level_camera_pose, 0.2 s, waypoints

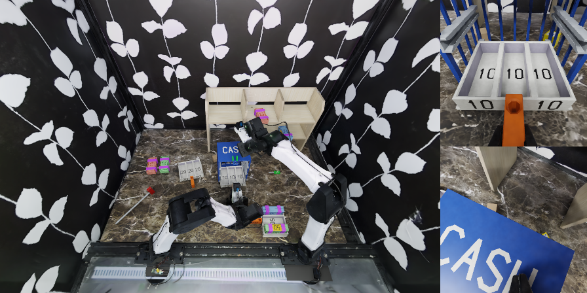R 108 662 541, -31 80 52, 86 0 51, 2. L 78 843 404, -7 36 93, 100 0 8, 16. Camera 883, 1 77 64, 100 -1 0
R527666385469580552586500551002 L520711351493536593600500508016

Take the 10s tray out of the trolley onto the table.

R527667385470581550586500551002 L518711343494537593600500506000
